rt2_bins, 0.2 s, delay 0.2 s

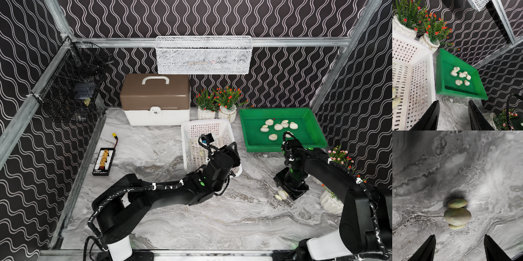R 237 -286 64, -1 -1 -100, -84 -54 2, 60. L 349 -67 207, 90 -38 -20, -14 -69 71, 37. Camera -124 56 884, 63 0 -78, 0 -100 0

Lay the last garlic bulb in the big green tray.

0 128 128 128 128 129 129 101 129 129 129 127 127 129 158
